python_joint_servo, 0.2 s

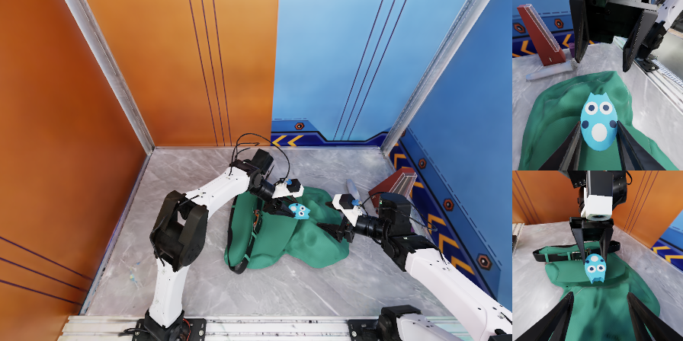R joints 5 63 32 -3 -49 -32, 284 -152 178, 48 80 -36, 87 -48 10, 73. L joints -32 121 99 -47 57 65, 323 -59 149, -27 -81 -52, -95 31 0, 44. Camera -60 57 793, 65 1 -76, 0 -100 0
right.servo_j([0.086, 1.100, 0.561, -0.044, -0.850, -0.556])
right.gripper.move(0.073)
left.servo_j([-0.554, 2.110, 1.724, -0.815, 0.989, 1.134])
left.gripper.move(0.044)

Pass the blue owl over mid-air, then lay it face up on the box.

right.gripper.move(0.074)
left.servo_j([-0.557, 2.123, 1.756, -0.860, 1.011, 1.153])
left.gripper.move(0.000)
